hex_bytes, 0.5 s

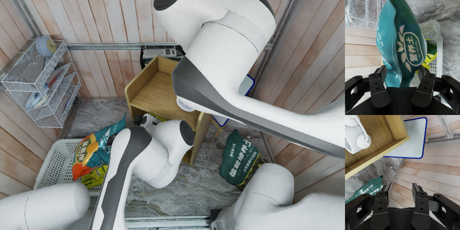R 159 347 431, 49 78 38, 65 -62 44, 36. L -204 607 337, -75 63 22, 65 76 1, 54. Camera 890, 0 78 63, 100 0 0

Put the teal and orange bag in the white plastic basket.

80080080080080080093A85866A91475773B6F7CC0
